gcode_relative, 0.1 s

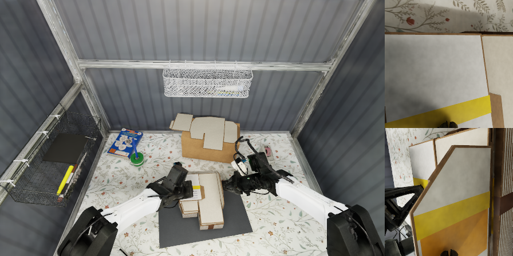R 303 -56 144, 12 76 -64, 0 -64 -77, 0. L 307 98 96, 47 -37 -80, 0 -91 43, 0. Camera -84 62 902, 69 3 -72, 4 -100 0

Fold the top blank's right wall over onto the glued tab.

T1 G91 G1 X2.0 Y8.7 Z-2.2 A-2.0 B0.4 C-0.8 S0.0
